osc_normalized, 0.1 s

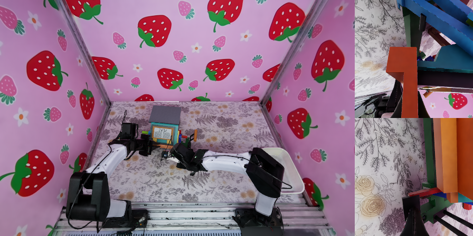R 286 46 73, 60 23 -77, 80 -22 56, 0. L 314 167 135, 34 -70 -63, 81 -12 58, 8. Camera -122 61 885, 64 0 -77, -1 -100 -1

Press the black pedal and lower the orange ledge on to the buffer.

[0.000, 0.000, 0.000, 0.000, 0.000, 0.000, 1.00, 0.003, 0.003, -0.022, -0.012, -0.081, 0.000, 0.99]
